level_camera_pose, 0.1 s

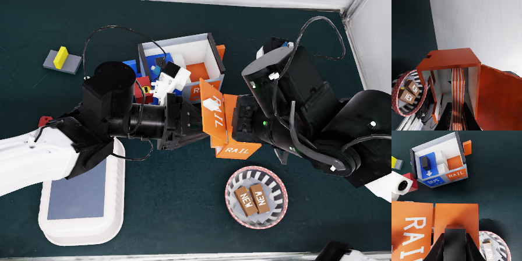R 126 466 260, -19 80 57, 98 20 5, 22. L 72 503 253, 99 17 5, 17 -98 -5, 10. Camera 714, 8 90 44, 100 -9 0
R531617315481580557598520505022 L518626313599517505517402495010

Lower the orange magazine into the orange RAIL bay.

R531616315481580557598520505000 L520632313598520505520402500000
